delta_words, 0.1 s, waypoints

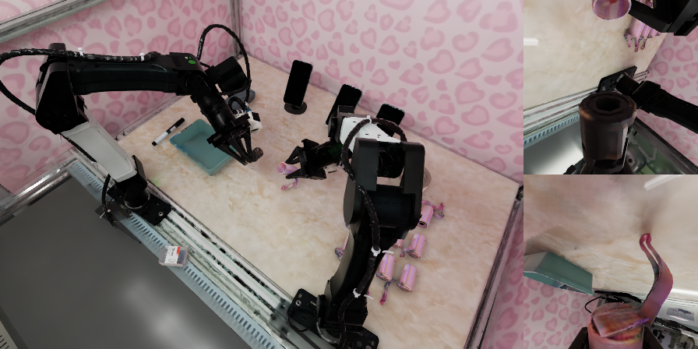R 79 640 472, -70 70 12, 13 30 -95, 31. L -35 537 430, 53 59 -61, 68 -73 -11, 13. Camera 733, 0 81 58, 100 0 0

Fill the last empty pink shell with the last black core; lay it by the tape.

R left 6 up 18 near 2 tipaway 1 cw 2 tipleft 2 close 31 L right 17 up 12 near 5 tipnear 4 ccw 2 tipright 1 close 13
